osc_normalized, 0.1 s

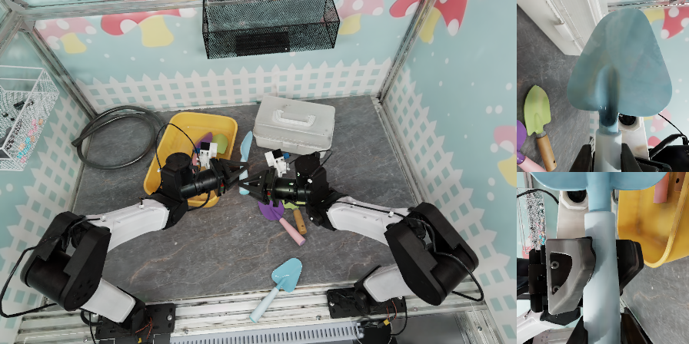R 282 -6 181, 28 94 -19, -2 -19 -98, 25. L 334 -6 180, 37 -91 -18, 3 -18 98, 20. Camera -82 -26 845, 52 -2 -85, -8 -100 -2

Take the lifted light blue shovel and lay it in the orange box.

[0.002, -0.003, -0.001, 0.000, 0.000, 0.000, 1.00, -0.020, 0.002, -0.013, 0.000, 0.003, -0.004, 0.99]
